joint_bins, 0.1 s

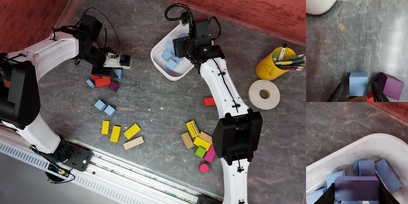R joints 30 149 130 -31 -4 -3, 554 35 56, 51 37 -77, 58 -81 0, 59. L joints 3 109 68 -44 28 79, 353 241 46, 10 -46 -88, -98 -20 0, 41. Camera 125 13 786, 21 7 -97, 35 -94 1

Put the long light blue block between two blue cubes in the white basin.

128 128 128 128 128 128 136 128 128 128 128 128 128 117
